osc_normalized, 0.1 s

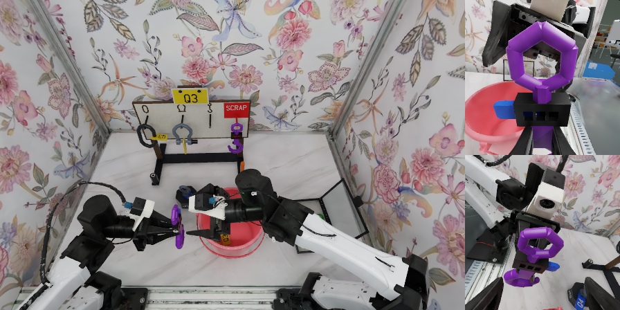R 142 39 321, 5 95 -31, 97 3 24, 84. L 126 90 275, -1 -100 -4, -99 1 10, 20. Camera -130 -55 880, 64 0 -77, 0 -100 1

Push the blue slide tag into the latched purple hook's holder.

[-0.007, -0.002, 0.002, -0.029, 0.094, -0.023, -0.80, 0.000, 0.000, 0.000, 0.000, 0.000, 0.000, 1.00]
